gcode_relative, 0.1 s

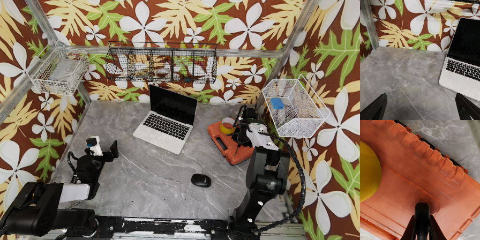R 399 -383 85, 25 -13 -96, -49 -87 -1, 17. L 345 298 130, 99 0 -16, 2 -99 11, 94. Camera -88 -75 888, 61 1 -79, 3 -100 0

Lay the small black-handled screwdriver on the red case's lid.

T1 G91 G1 X0.0 Y0.0 Z0.0 A0.0 B0.0 C0.0 S11.8
